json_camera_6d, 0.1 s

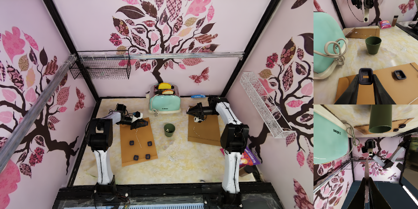R 210 50 876, -98 8 18, -6 75 -66, 9. L -93 134 948, 93 19 31, 3 81 -59, 30. Camera 907, 0 -65 -76
{"right": {"position": [0.210, 0.050, 0.876], "rotation": [0.191, 0.656, 0.730, -0.059, 0.750, -0.659], "gripper": 0.009}, "left": {"position": [-0.093, 0.134, 0.948], "rotation": [0.364, -0.561, -0.744, 0.033, 0.806, -0.591], "gripper": 0.030}}

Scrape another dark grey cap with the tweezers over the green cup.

{"right": {"position": [0.200, 0.051, 0.873], "rotation": [0.192, 0.652, 0.734, -0.034, 0.751, -0.659], "gripper": 0.000}, "left": {"position": [-0.054, 0.132, 0.921], "rotation": [0.357, -0.561, -0.747, -0.104, 0.771, -0.628], "gripper": 0.019}}
